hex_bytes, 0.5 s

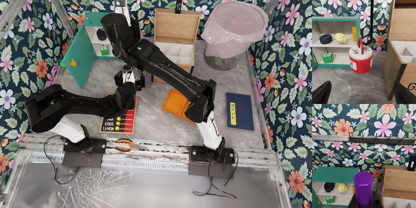R -105 447 588, 1 12 99, 100 -3 -1, 18. L -115 684 522, 1 10 100, 100 2 -1, 89. Camera 878, 0 89 46, 100 0 0

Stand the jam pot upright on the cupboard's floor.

800800800800800800FEC81A7F89517F17FE8040B1
